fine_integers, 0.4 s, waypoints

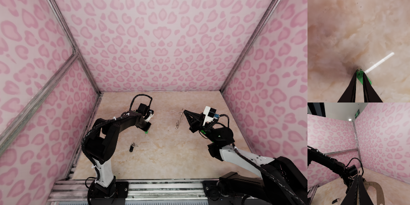R 297 -106 301, 58 74 34, 81 -55 -18, 2. L 367 118 23, 23 -22 -95, -58 -82 5, 14. Camera -49 60 800, 64 0 -77, -1 -100 -1
29728,-10604,30123,-13471,-5017,-17370,155,36695,11810,2258,28297,-8881,4423,1432

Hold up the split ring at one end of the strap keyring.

29730,-10585,30103,-13465,-5031,-17371,0,36817,11744,2600,28216,-8879,4593,1392
